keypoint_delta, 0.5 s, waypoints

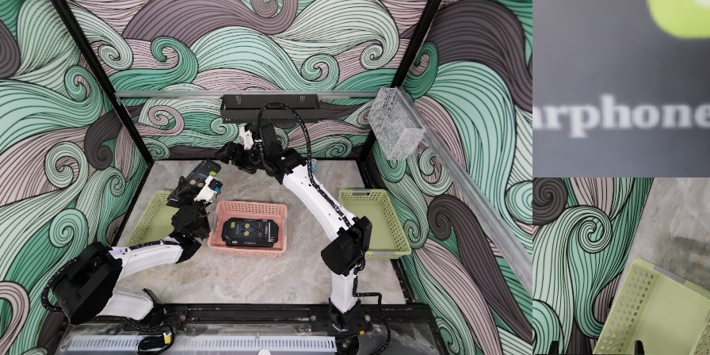R -129 519 523, -79 44 43, 58 75 31, 83. L -265 606 497, -33 -12 93, 53 80 29, 70. Camera 883, 0 76 65, 100 1 0

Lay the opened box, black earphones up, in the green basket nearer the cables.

R508532497520598441550523509 L435505572502603457502605525
